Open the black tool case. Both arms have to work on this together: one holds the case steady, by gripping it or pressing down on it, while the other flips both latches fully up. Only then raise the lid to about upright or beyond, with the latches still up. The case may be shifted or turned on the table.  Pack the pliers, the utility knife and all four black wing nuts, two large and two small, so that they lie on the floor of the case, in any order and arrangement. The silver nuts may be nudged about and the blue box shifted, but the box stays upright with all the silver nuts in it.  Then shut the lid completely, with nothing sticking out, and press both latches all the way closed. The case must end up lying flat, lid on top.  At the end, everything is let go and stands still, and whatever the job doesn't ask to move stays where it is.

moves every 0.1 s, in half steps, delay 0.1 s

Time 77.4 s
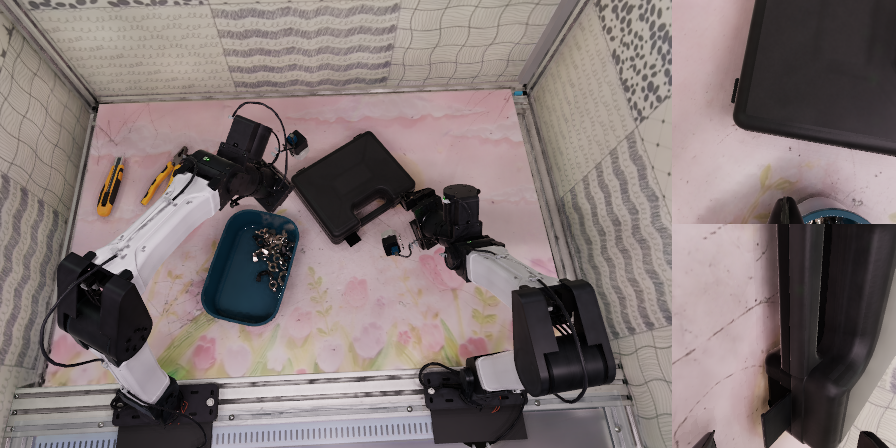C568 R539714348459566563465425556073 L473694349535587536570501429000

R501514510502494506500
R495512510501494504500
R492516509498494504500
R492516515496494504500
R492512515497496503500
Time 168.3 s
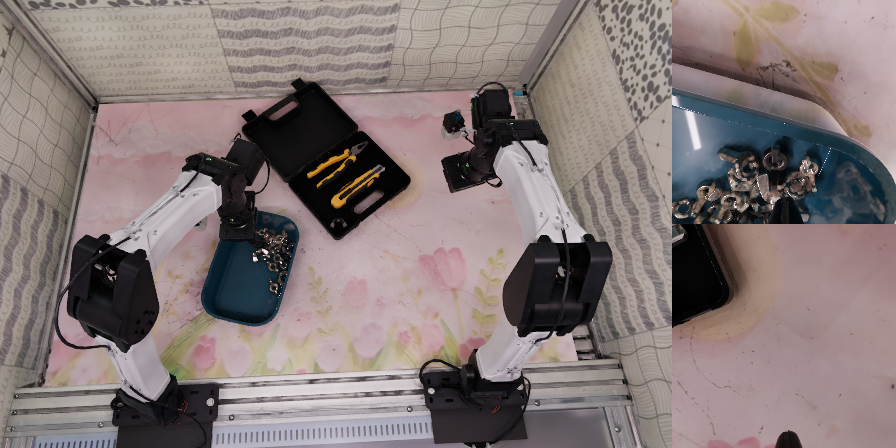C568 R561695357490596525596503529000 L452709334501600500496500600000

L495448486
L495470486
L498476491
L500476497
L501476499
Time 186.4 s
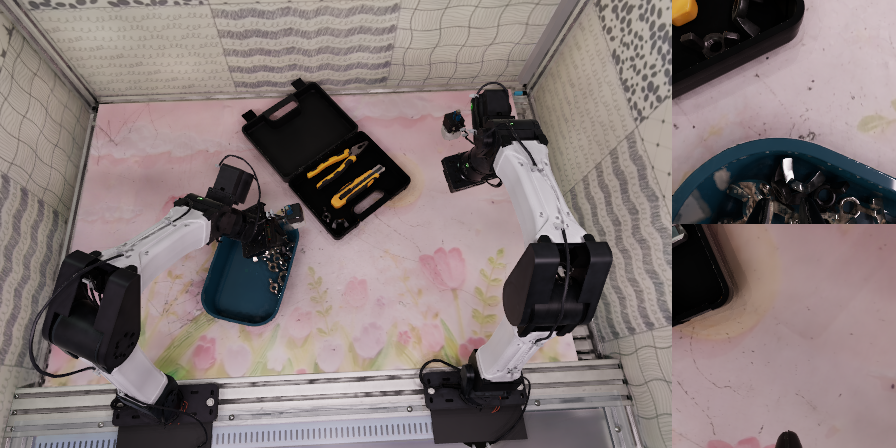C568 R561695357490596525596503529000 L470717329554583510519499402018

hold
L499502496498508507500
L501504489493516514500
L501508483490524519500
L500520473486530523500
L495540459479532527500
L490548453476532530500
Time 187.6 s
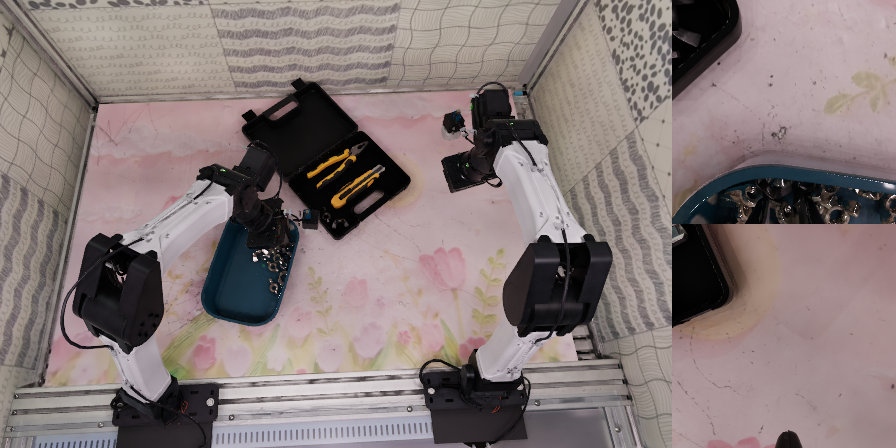C568 R561695357490596525596503529000 L472714327536593490490493401018

L490550458482516519500
L488548465485510513500
L490548471487506509500
L492552473487504509500
L492554473487504509500
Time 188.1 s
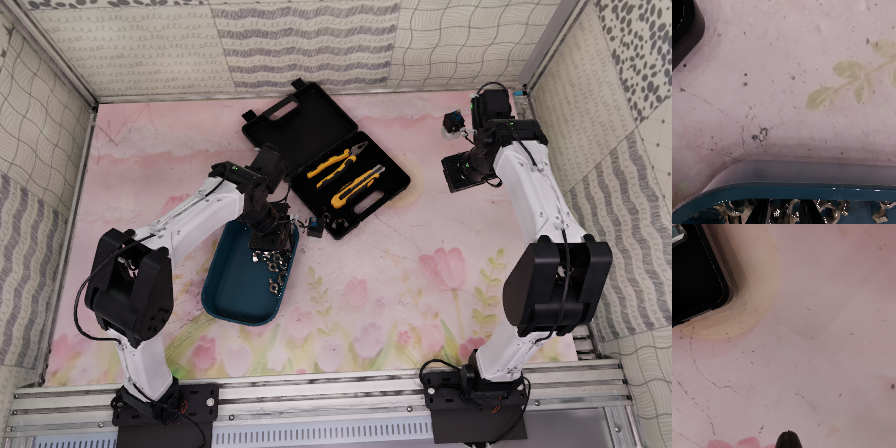C568 R561695357490596525596503529000 L472716324531594486485490402018

L496556474488504508500
L497556476488504508500
L496554477488504508500
L496548480488502508500
L493544480488502508500
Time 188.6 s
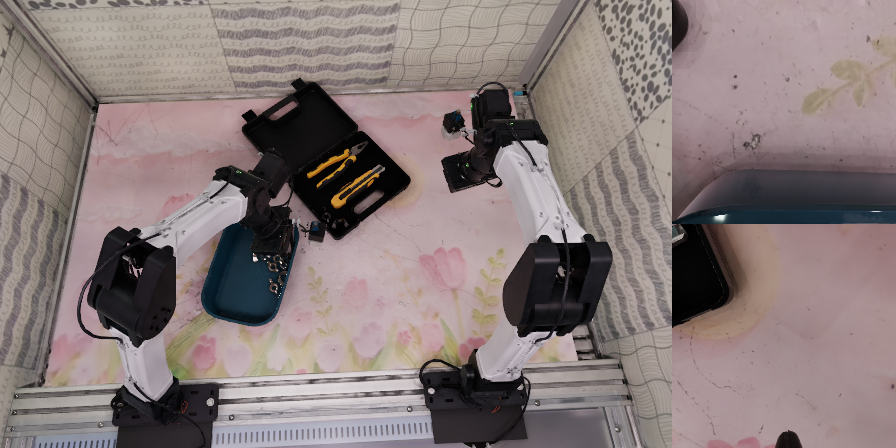C568 R561695357490596525596503529000 L473718323531594485484490402018

L491542478488502508500
L493542477488502508500
L493542477488502508500
L493536480490502506500
L495520488493502504500
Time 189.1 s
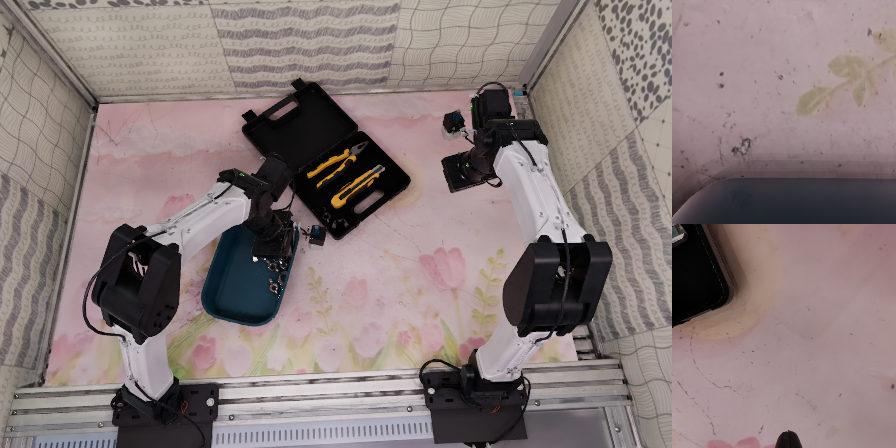C568 R561695357490596525596503529000 L472723321528594481484485402018

L497506497
L500498500
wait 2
L500498500500500500495
L500498500500500500495
L500498500500500500494
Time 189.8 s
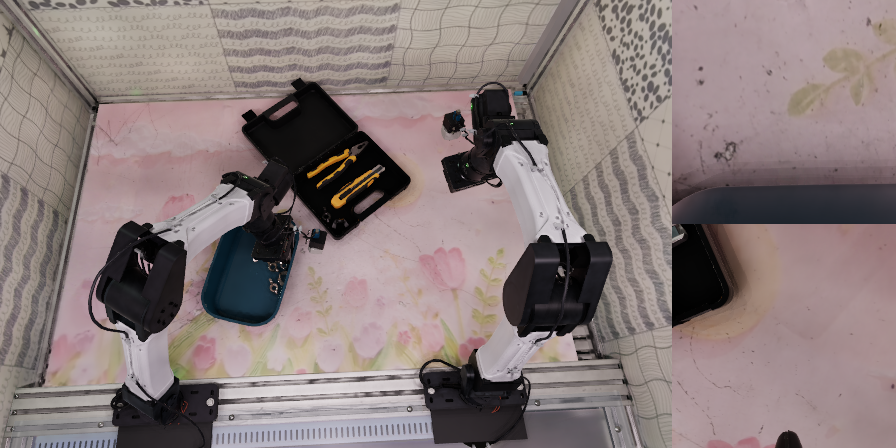C568 R561695357490596525596503529000 L472724321527594480484484403013

L500498500500500500495
L500498500500500500495
L500498500500500500495
L500498500500500500495
L500498500500500500495
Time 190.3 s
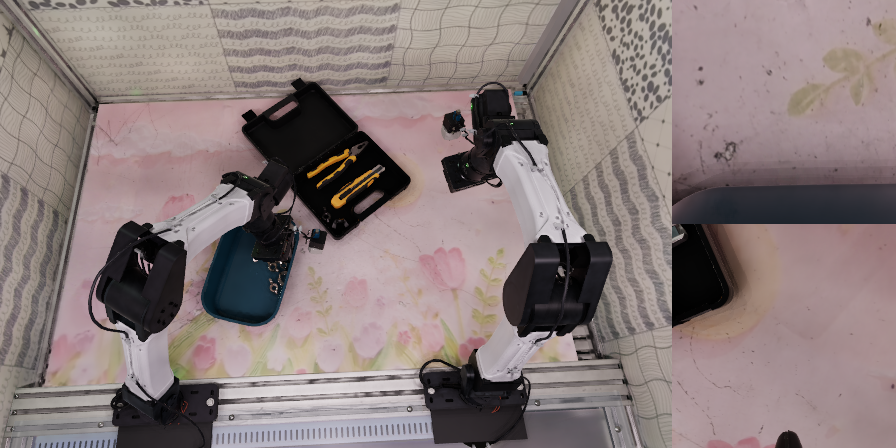C568 R561695357490596525596503529000 L472724321527594480484484403008

L500498500500500500507
hold
hold
hold
hold
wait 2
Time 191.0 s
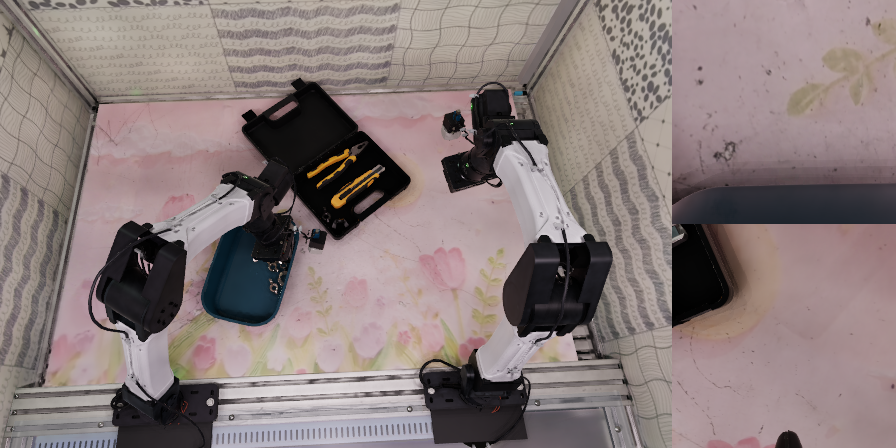C568 R561695357490596525596503529000 L471724320527594480484483403008

L498484504
L497472505
L495456507
L493446507
L488426508
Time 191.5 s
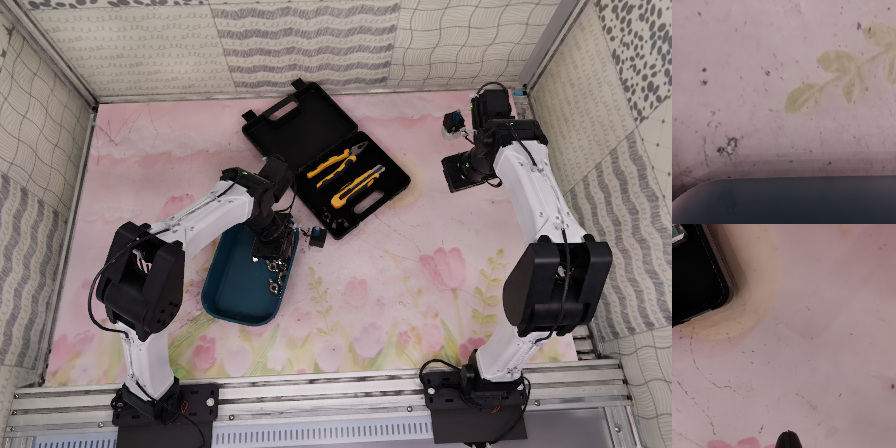C568 R561695357490596525596503529000 L472720321527594478483482403008

L485408508
L483398507
L480398504
L482426497
L485454492
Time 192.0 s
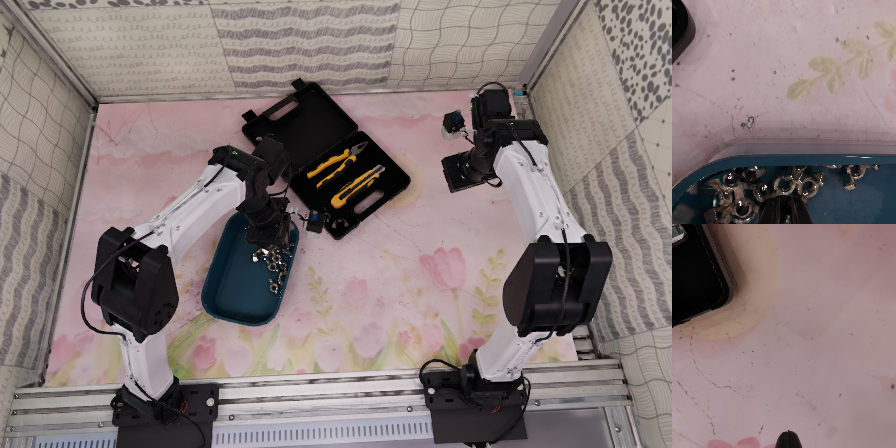C568 R561695357490596525596503529000 L471707324527594479483484403008

L486476491
L490482495
L493482501
L494482502506498498500
L496484504506498498500
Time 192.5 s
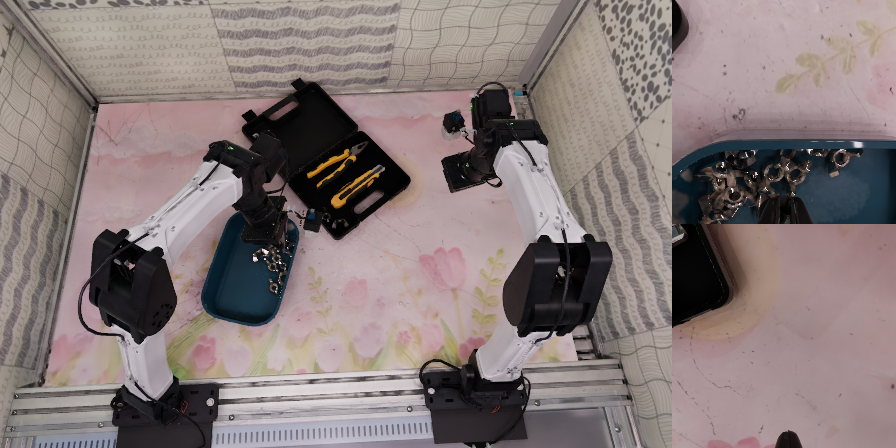C568 R561695357490596525596503529000 L470704322526594478483482403008

L497488503
hold
L499504499
L499506499
L499506499
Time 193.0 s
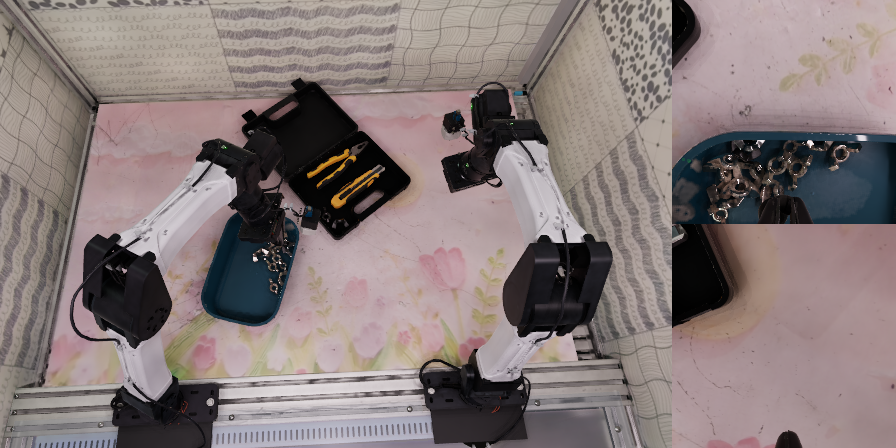C568 R561695357490596525596503529000 L469702323527594480483484403008

L500506500
L501504501
hold
hold
hold
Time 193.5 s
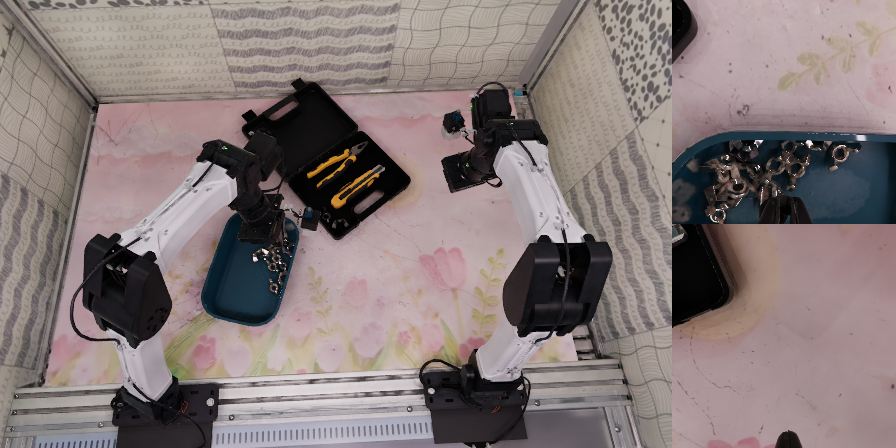C568 R561695357490596525596503529000 L469702323527594480483484403008

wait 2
L506490522507502499500
L512478543516504500500
L518468572524506500500
L523470586528508502500
L519486579524508506500
L518508575522508507500
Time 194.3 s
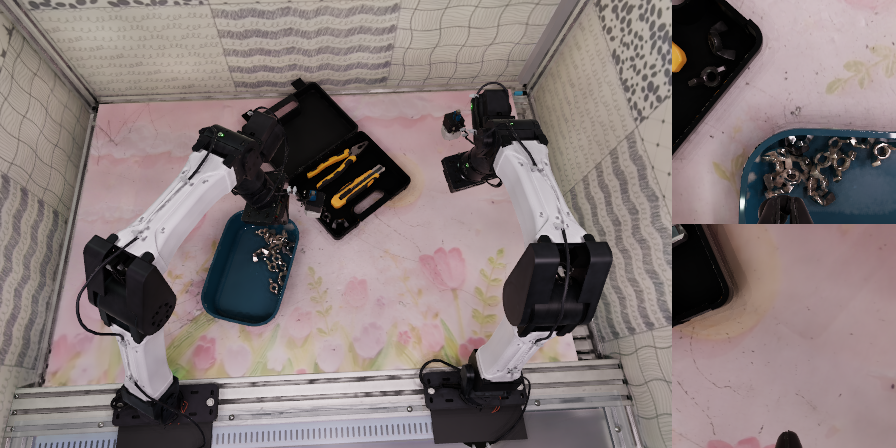C568 R561695357490596525596503529000 L473695336529596496482501402008

L519518579525508507500
L521522581527508506500
L523534589528508505500
L527544594531508505500
L528548592532506503500
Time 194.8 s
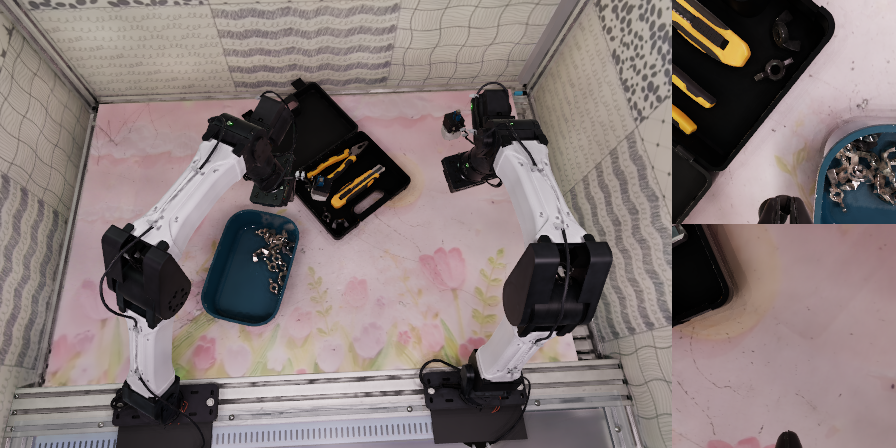C568 R561695357490596525596503529000 L475698348526596508478514403008

L529560590532506503500
L529566587531506502500
L524558564523506501500
L519572542514504501500
L515578526508504501500
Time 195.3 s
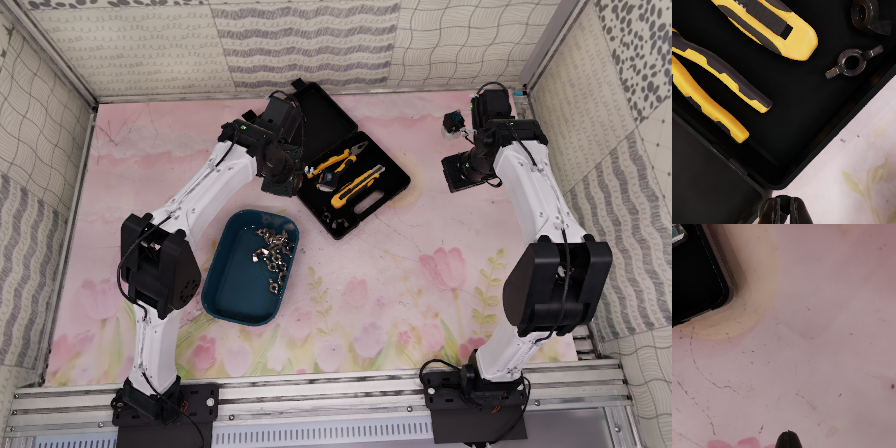C568 R561695357490596525596503529000 L477707360525594522476528407008

L514582519506502500500
L514578519
L514568519
L515560516
L513544515
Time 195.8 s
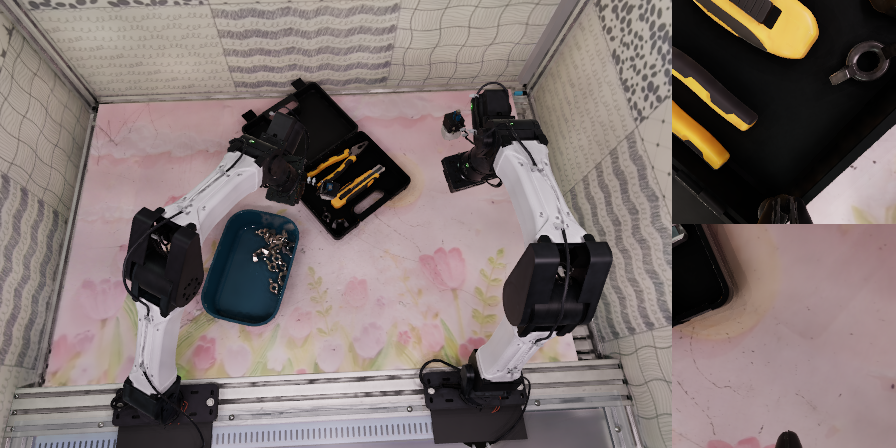C568 R561695357490596525596503529000 L477717361525594524476530408008

L511538509
L509530508501502501514
L508530506501502501512
L508530503499502501507
L504532496496502504500
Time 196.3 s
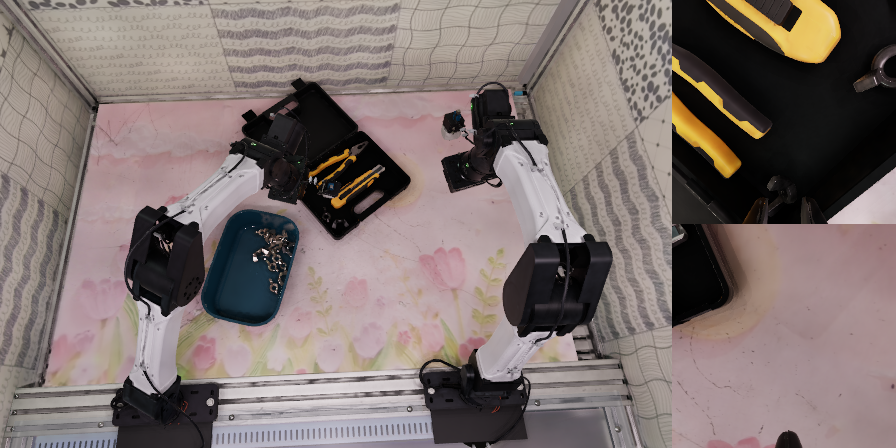C568 R561695357490596525596503529000 L479719363526593527476533409019

L502526493494502502500
L495518488493500504500
L492494488493500504500
L492474488493500504500
L496442477493500504500
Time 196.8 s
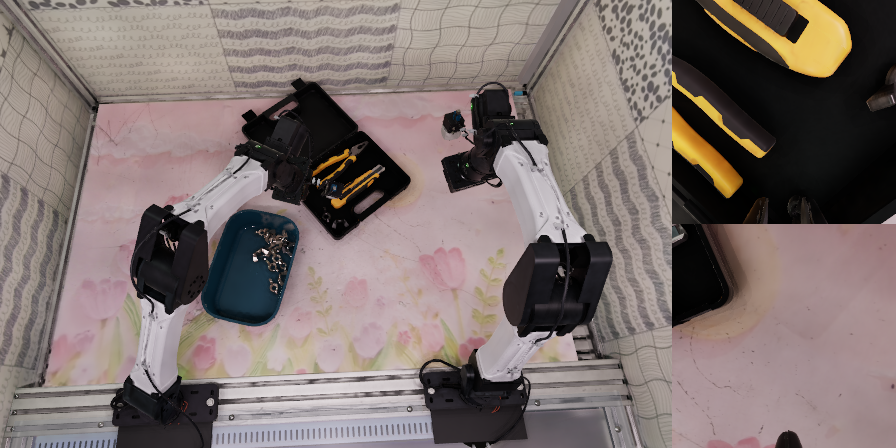C568 R561695357490596525596503529000 L480720364526593526475533409019

L500412470
L492394443496508498500
L482380420496516496500
L471384410499520490500
L473392415504524486500
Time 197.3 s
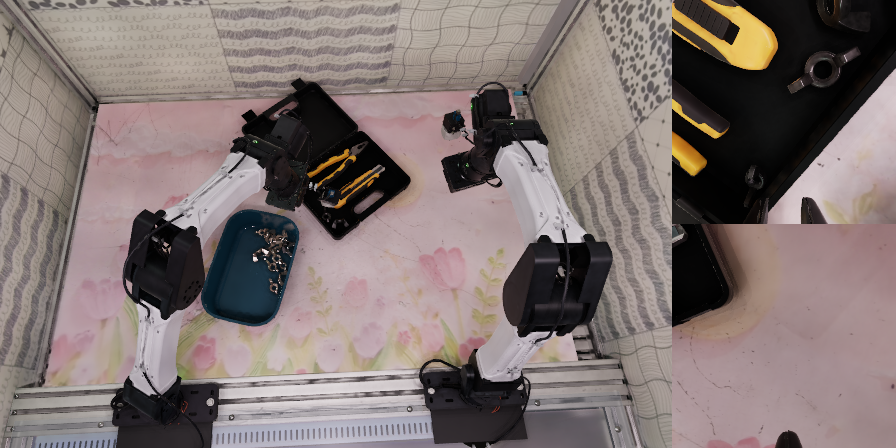C568 R561695357490596525596503529000 L476712352522596515469522408019

L472414418504526483500
L485436444504520486500
L483446448502520485500
L481446445504522483500
L482448446504520483500
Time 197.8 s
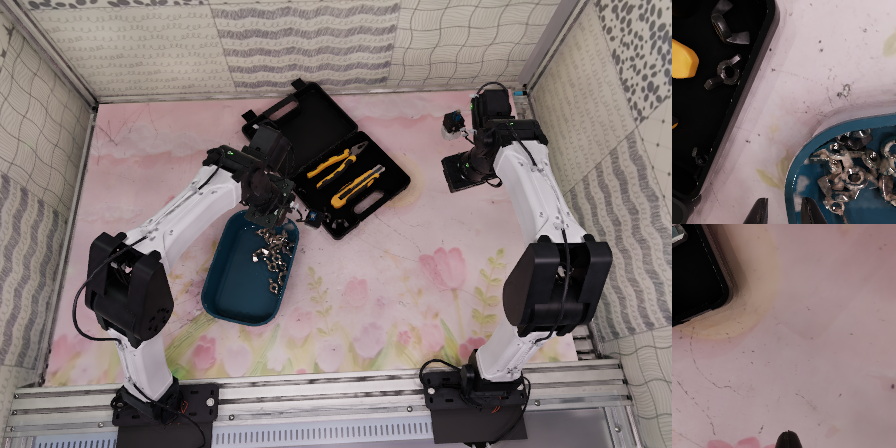C568 R561695357490596525596503529000 L470707337525596507457517411019

L491454457503528479500
L502468469501536477500
L506492471496542477500
L509502471494544478500
L513506478494538481500
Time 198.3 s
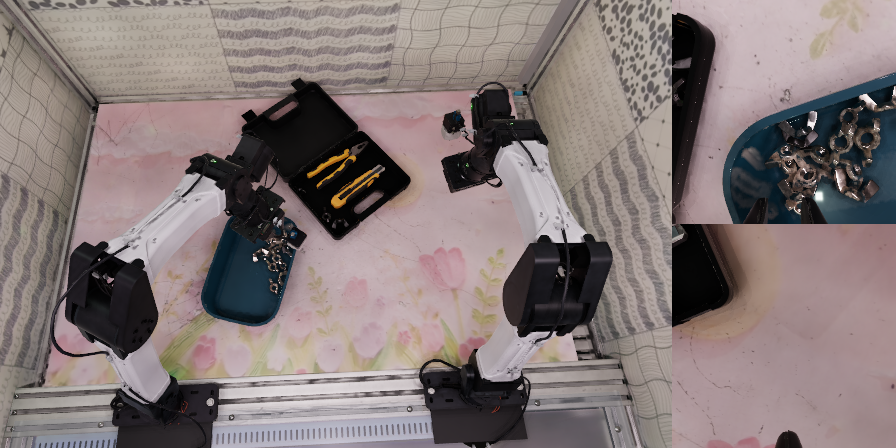C568 R561695357490596525596503529000 L467707330532595497442517420019

L514512482495526486500
L513510488497514487500
L512504492501506489500
L516500500505504488500
L515500502505502488500
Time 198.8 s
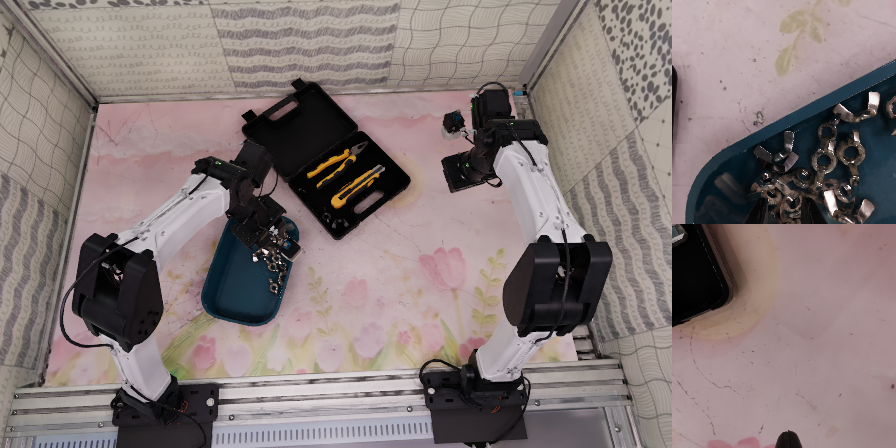C568 R561695357490596525596503529000 L467712327533594489434514426019

L518498505505502488500
L518498508506500489500
L517494507506500489500
L514490507505500490500
L514486507505500490500
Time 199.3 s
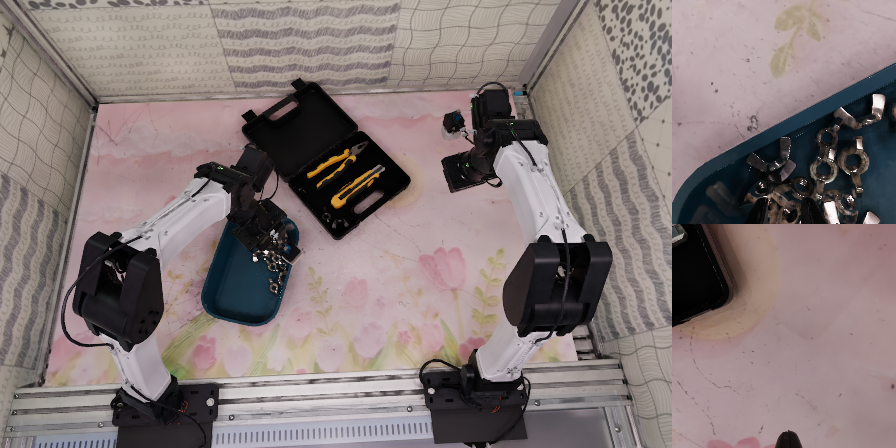C568 R561695357490596525596503529000 L467715327534594489434515426019

L512484508504500489500
L512484508505500490500
L514484507504500489500
L512484505503500492500
L510486505503500492500
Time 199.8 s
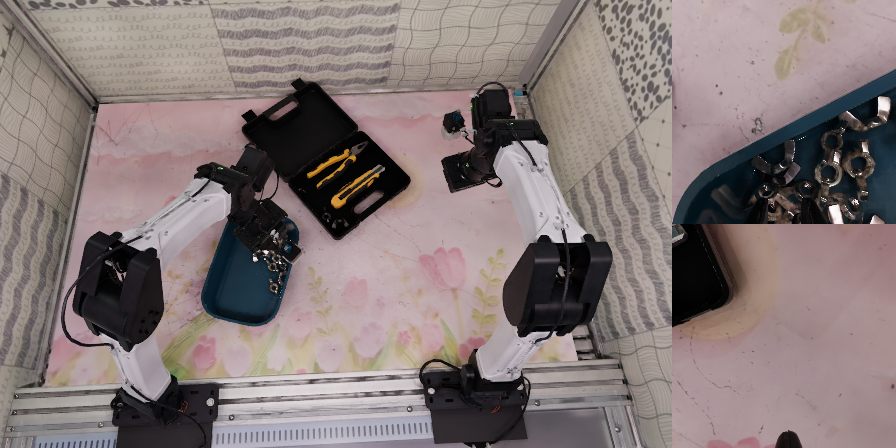C568 R561695357490596525596503529000 L469715327536593490434517427019

L505488503
L503488503
L501490501
L500490500
L500492500
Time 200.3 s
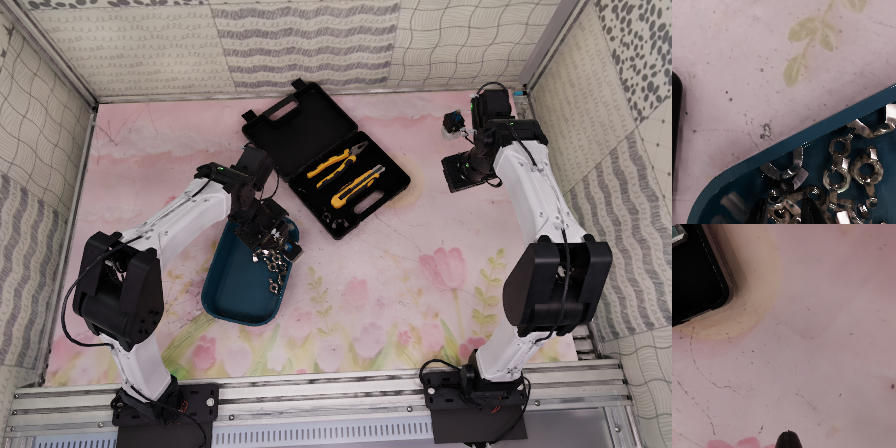C568 R561695357490596525596503529000 L470714327538592490435519427019

L499492501
L499494501
hold
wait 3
L499500499496484504500
L499500499491470505500
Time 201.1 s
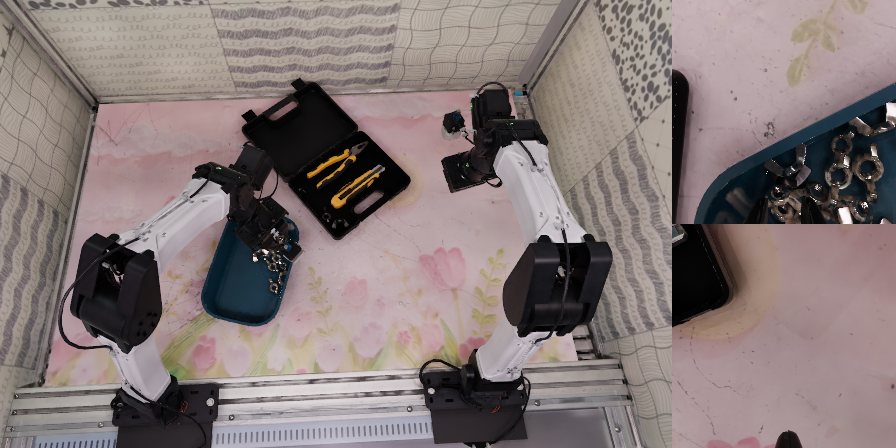C568 R561695357490596525596503529000 L470713327539592491435520427019

L497500500487456506500
L497500503485448508500
L497500505484444509500
L497502505485442510500
L497502505485442510500
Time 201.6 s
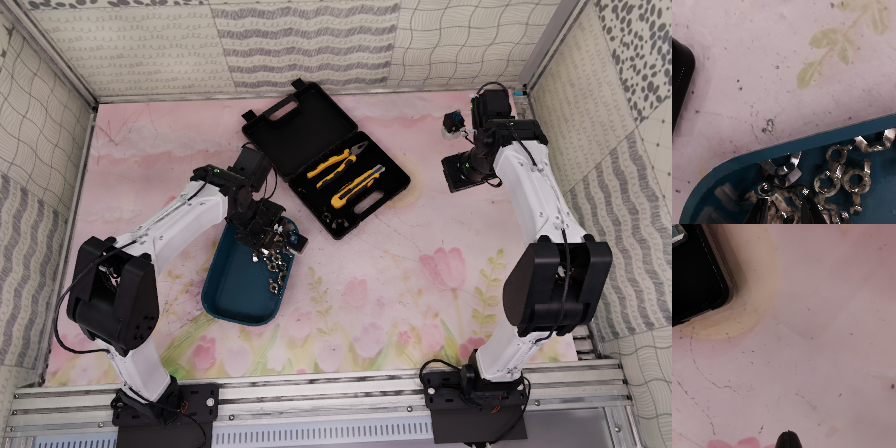C568 R561695357490596525596503529000 L469713326538592492457510410019

L498502504485442510500
L498502507485442510500
L498502507485442510500
L498502507485442510500
L497502505487442512500
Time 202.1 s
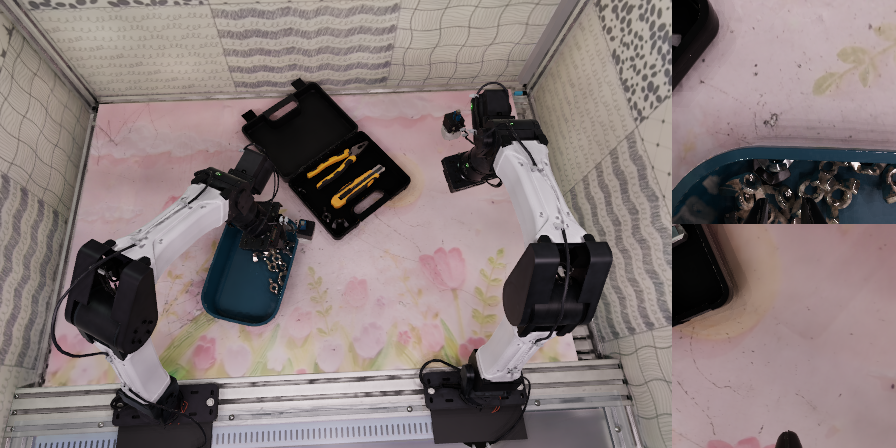C568 R561695357490596525596503529000 L469713326536593494487499401019

L497500505487442512500
L497500505488442511500
L497500508488440511500
L497502508488440511500
L497502508488440511500
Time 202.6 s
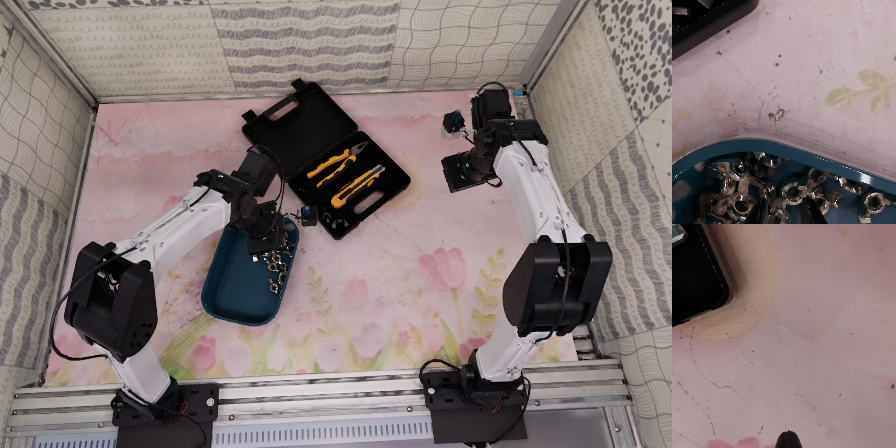C568 R561695357490596525596503529000 L470713325532595496520490402019

L495502510488442511500
L496500511488442511500
L496500511488442511500
L498500510487442509500
L498498510487442512500
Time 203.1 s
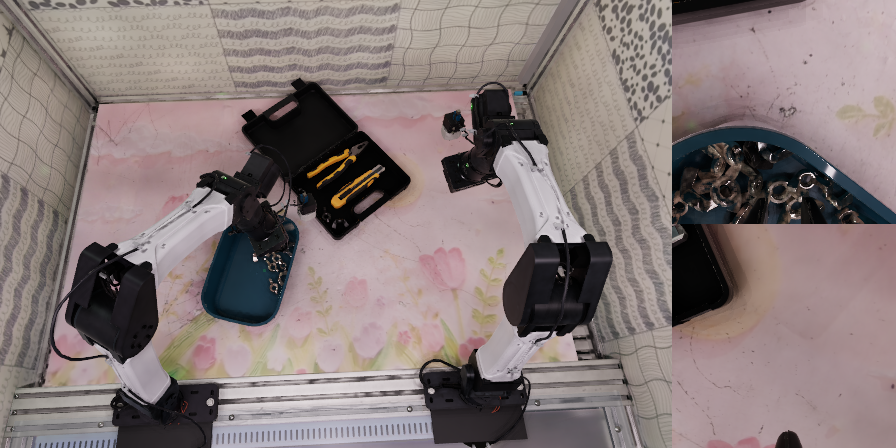C568 R561695357490596525596503529000 L470713324529596497550482415019

L496498511487440512495
L498498513487440512495
L498500513487442512500
L498502513487442512500
L498504513487442512500
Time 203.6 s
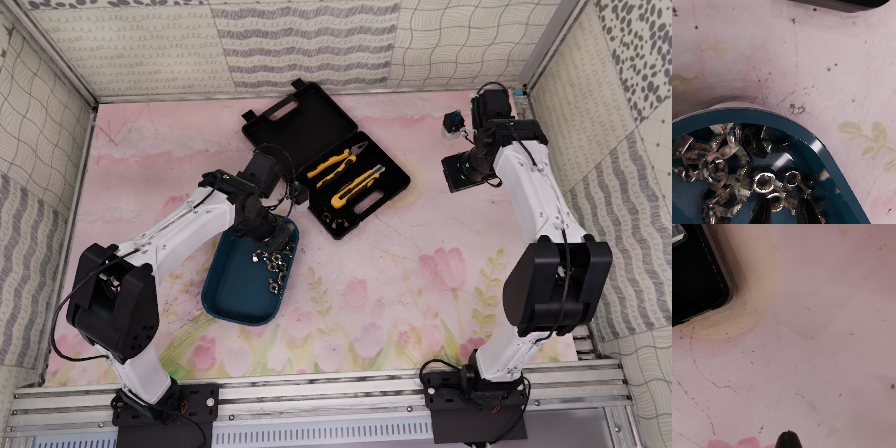C568 R561695357490596525596503529000 L470712324526596497575478438015

L496508511485442513500
L496510511485442513500
L496512511484442515500
L498520510485448513500
L498528510485454513500
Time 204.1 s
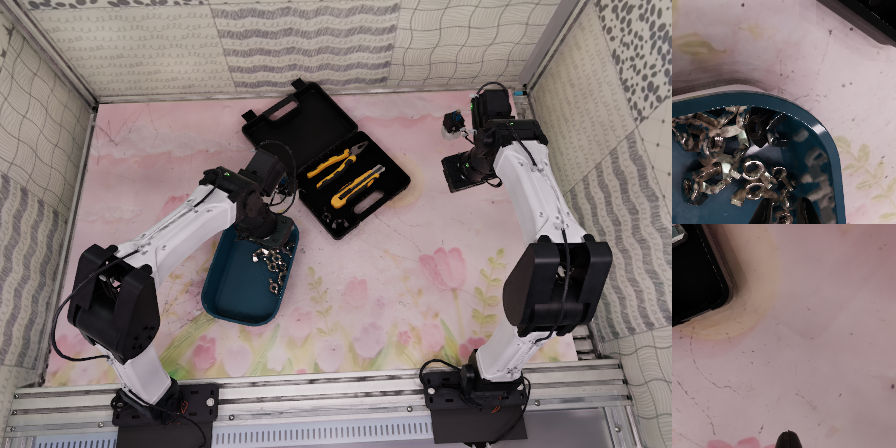C568 R561695357490596525596503529000 L471710324524597496591476466015

L498534507489468512500
L498536510494478511500
L498536510498488510500
L499538511499492508500
L498540510498494510500
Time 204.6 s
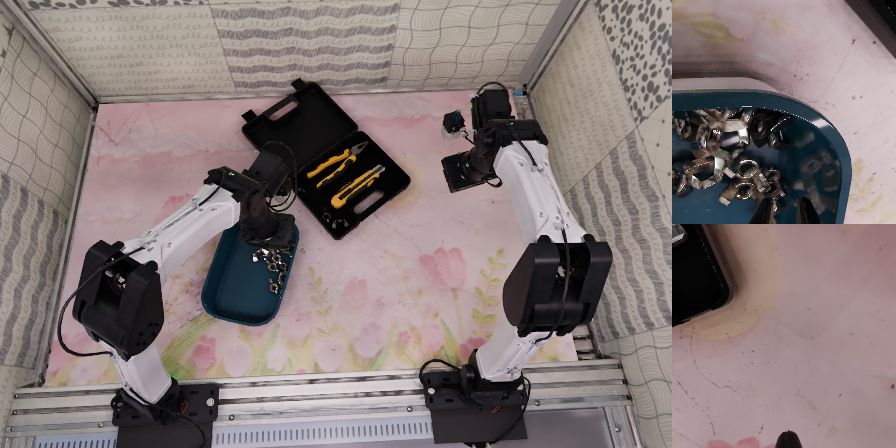C568 R561695357490596525596503529000 L471712324523597495595476478015

L497538508498494510500
L495534507498496510500
L495530507501496510500
L494530505501496510500
L494530505498496510500
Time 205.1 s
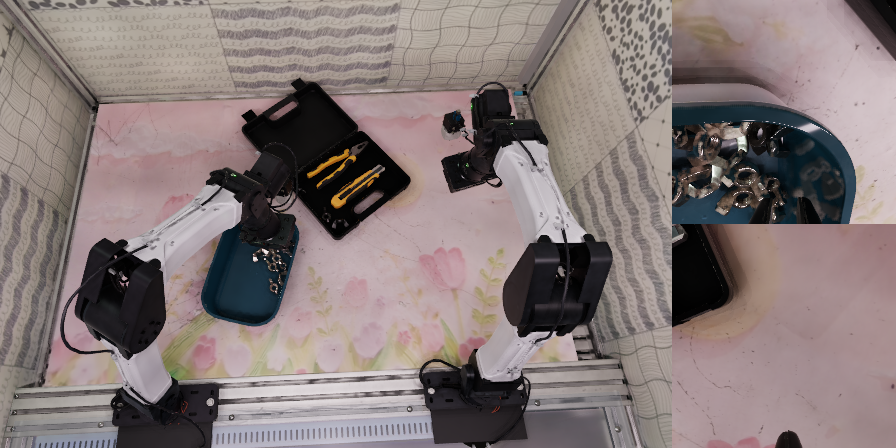C568 R561695357490596525596503529000 L472714324523597495595476479015

L494524505499498508500
L497516505500498506500
L500502506
L501498504
L501496501
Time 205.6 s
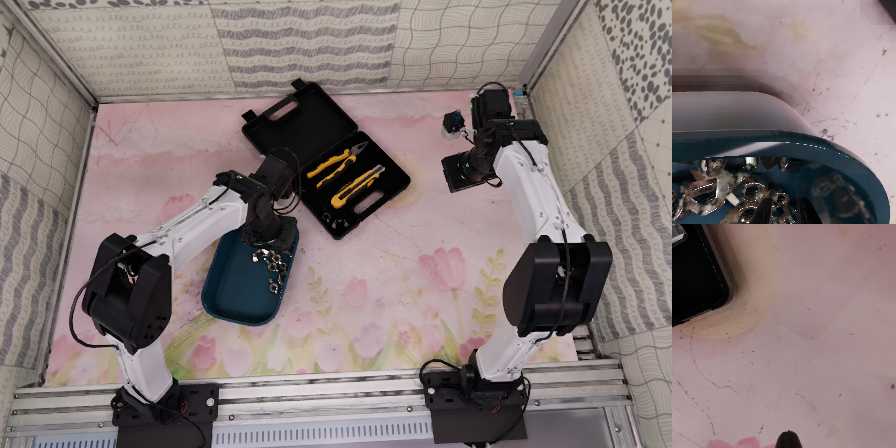C568 R561695357490596525596503529000 L471717325519598495596480481015

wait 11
L501504501
L501512501
L504518502
L504524502
L503526500
L500530497
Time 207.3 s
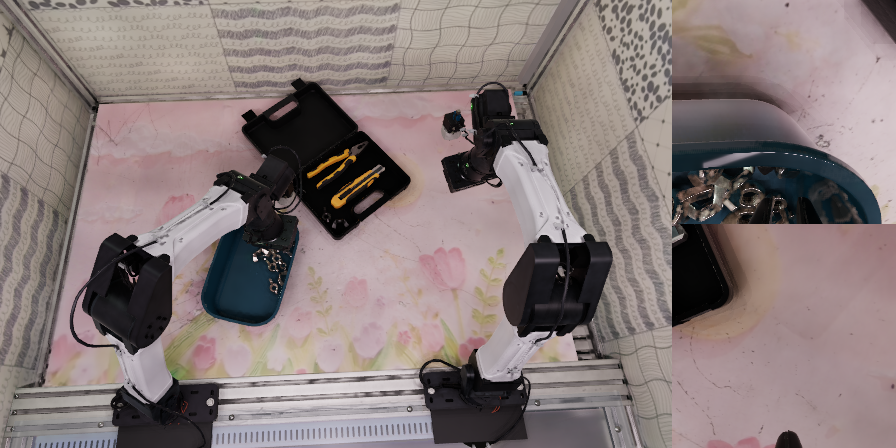C568 R561695357490596525596503529000 L472718326520598496596480480015

L499534496
L499532493
L498536491
L496536490
L496534490
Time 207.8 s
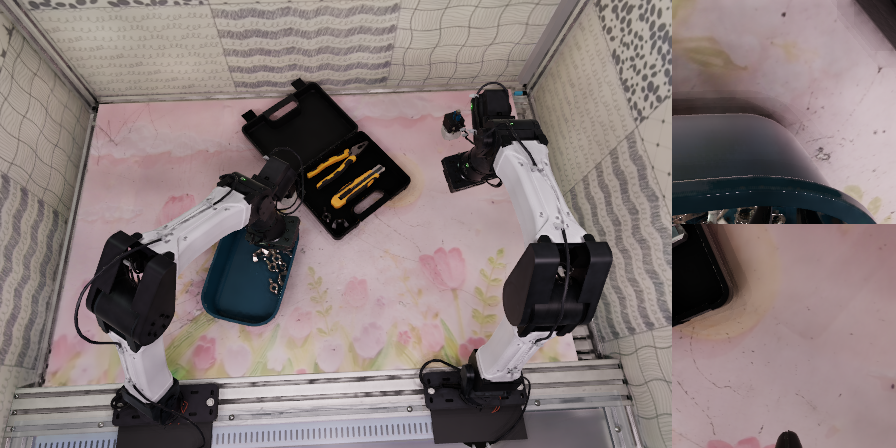C568 R561695357490596525596503529000 L473720326520598497596480480015

L496530490
L495526491
L495522491
L494522490
L494522490494500502495
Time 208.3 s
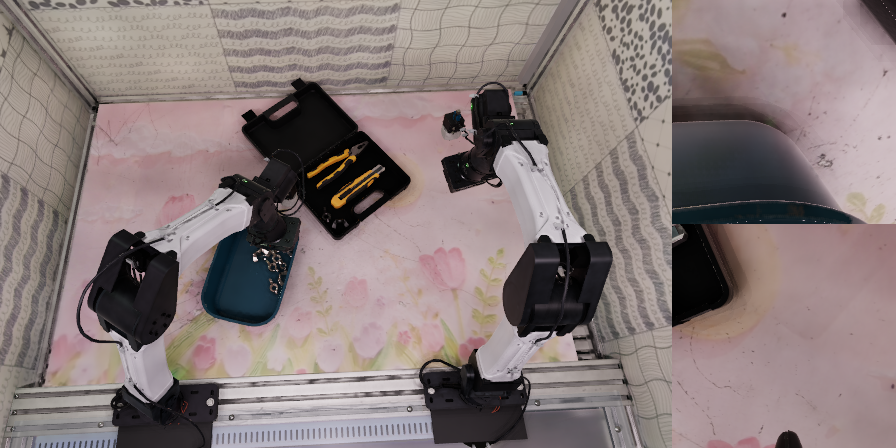C568 R561695357490596525596503529000 L473721326520598497596479480015

L494522490494500502495
L495518491496500504495
L496512496497500503495
L499506499500500500495
L499504499500500500495
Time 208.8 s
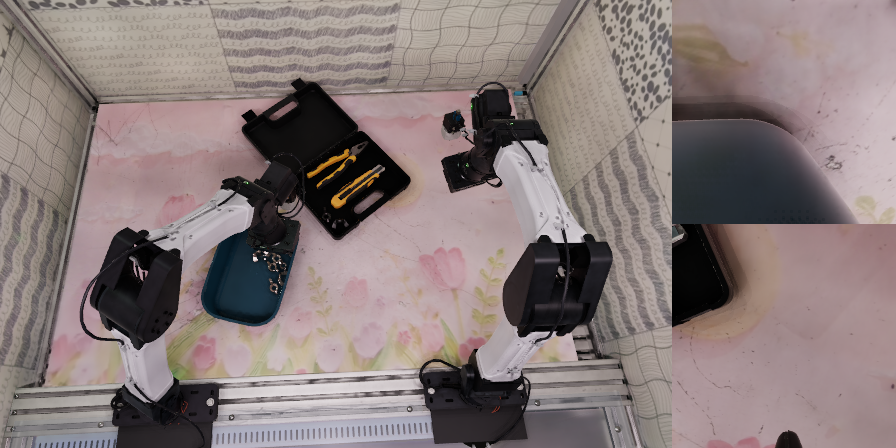C568 R561695357490596525596503529000 L472723325519598495596480480006

L499504499500500500495
L499504499500500500495
L499504499500500500507
L499504499
L499504499
L499504499
L499504499
hold
L499504499
L499504499
L497492497
L496482496
L490468495500506500500
L486452493500512500500
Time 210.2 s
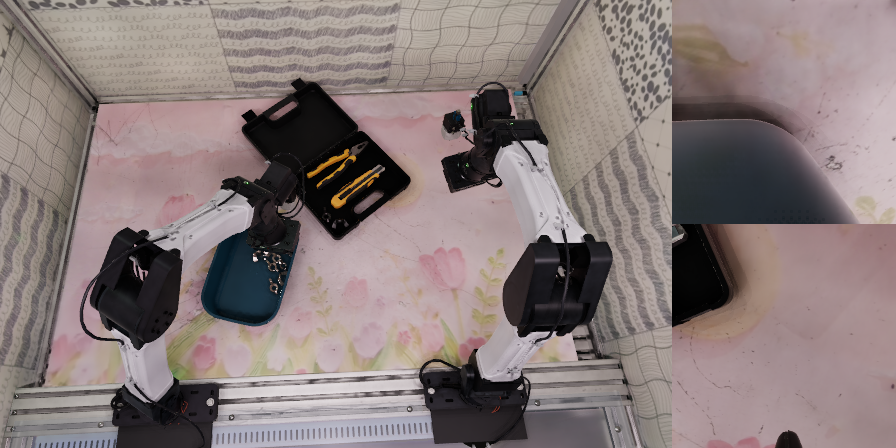C568 R561695357490596525596503529000 L472723325519598495596480480006

L476440491500526500500
L471426488501538499500
L462430488506546498500
L456440480507552496500
L454450472506556495500
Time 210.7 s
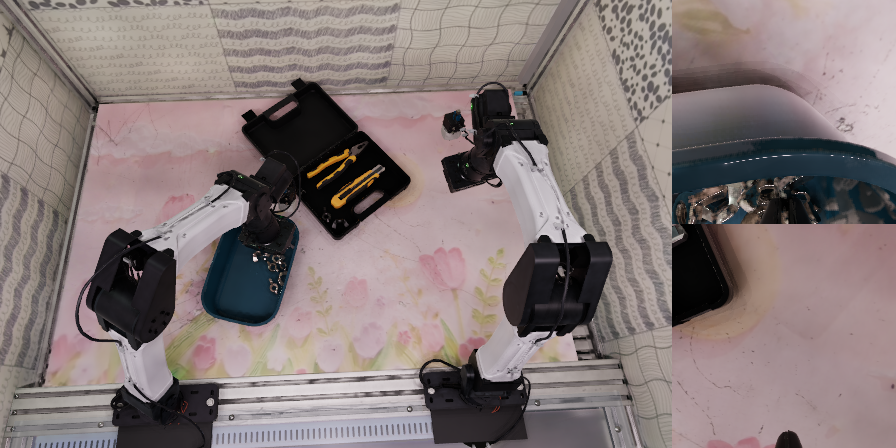C568 R561695357490596525596503529000 L467719323516598490591481463006

L451462463504558496500
L447472459503558497500
L447474459503558497500
L448472463504558496500
L450472464504558496500
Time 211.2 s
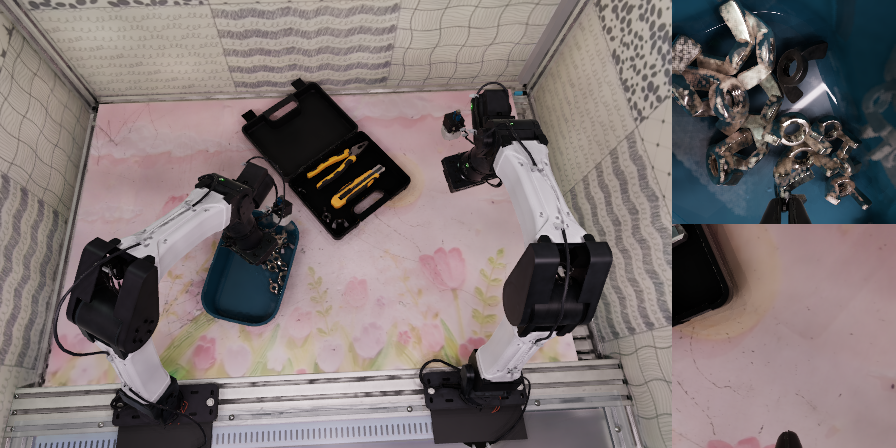C568 R561695357490596525596503529000 L458718316513598484576480439006

L455482467504554496500
L461492471506548498500
L471506480506534498500
L482514492507522496500
L493514507509514495500
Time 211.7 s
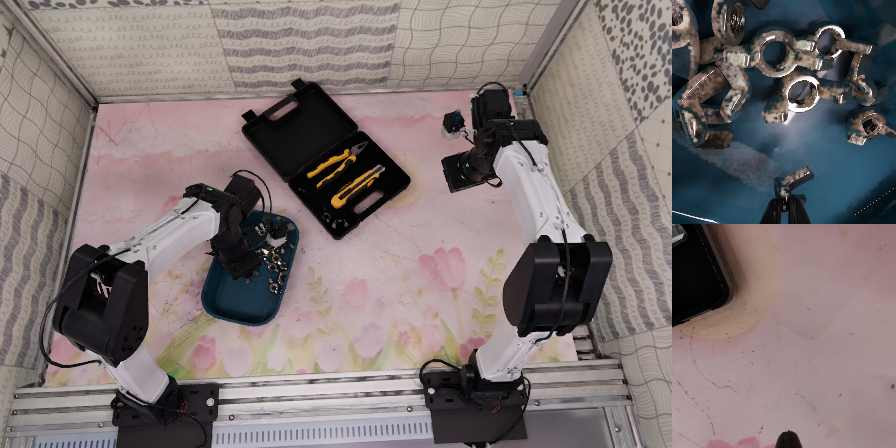C568 R561695357490596525596503529000 L451721310508597479558478421006

L498510513510508494500
L501502513509506495500
L501498510506504495500
L498496507504504496514
L499496508504502496513
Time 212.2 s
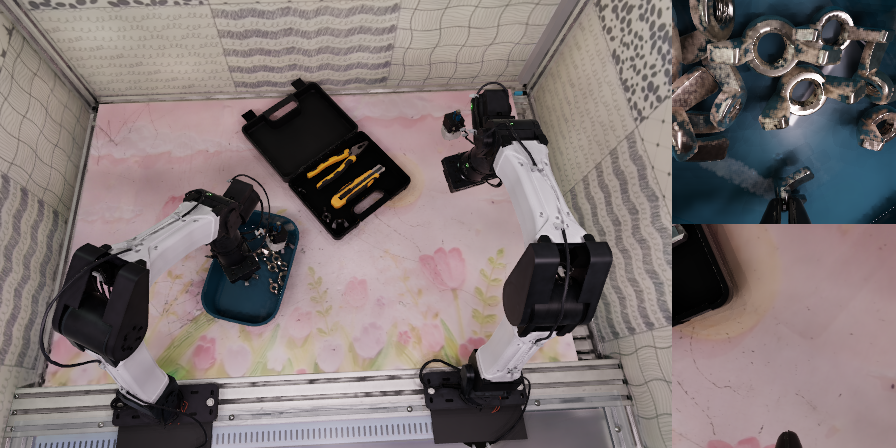C568 R561695357490596525596503529000 L450723310509598481555479419010

L498496507504502496509
L498492504
L499492501
L500492500
L500474500
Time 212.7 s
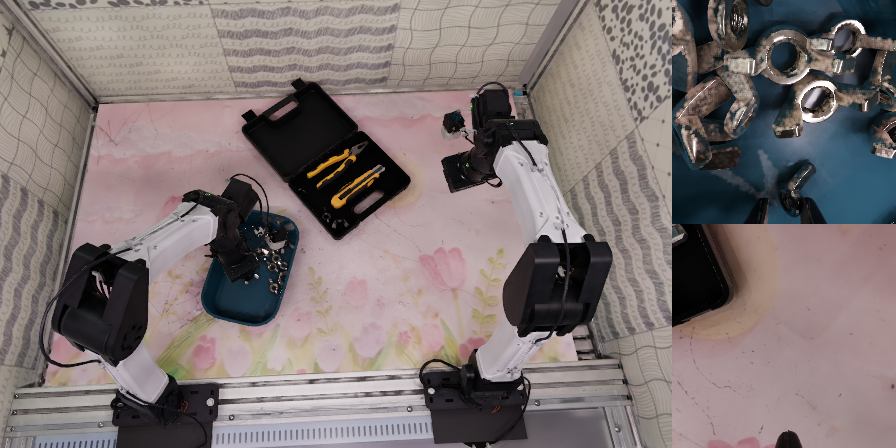C568 R561695357490596525596503529000 L450724311510598482554480418019

L503458500
L514442509510514494500
L527430521519526488500
L536434529525536483500
L541444531527540482500
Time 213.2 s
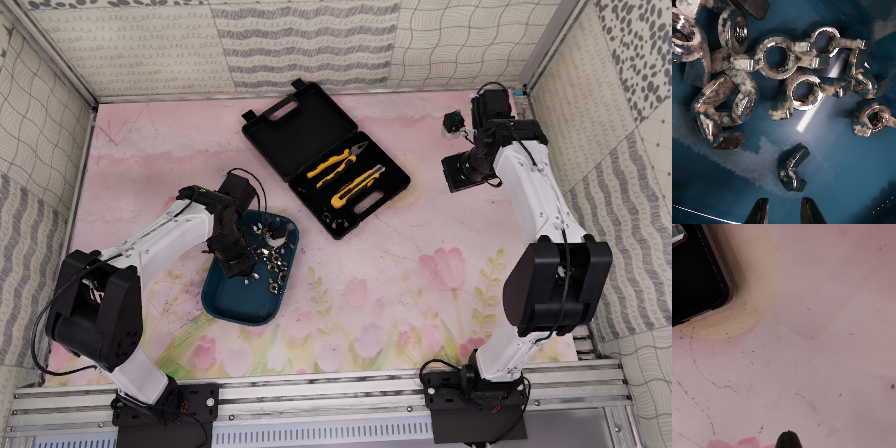C568 R561695357490596525596503529000 L451717313512599488546484413019

L543460531525544480500
L547468536527544479500
L553472541531546478500
L557474546534546475500
L559474549536546474500
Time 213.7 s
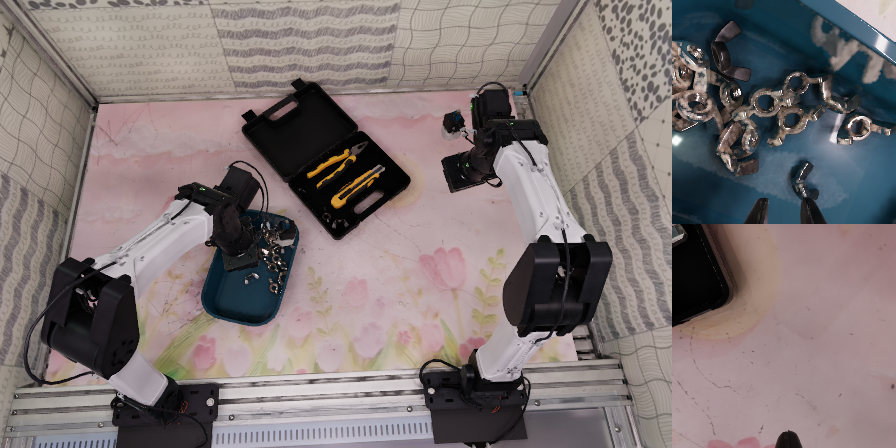C568 R561695357490596525596503529000 L456715317518598495521491403019

L561474550536546474500
L561476550534546472500
L561478548533546474500
L550480536527534479500
L548486533525534480500
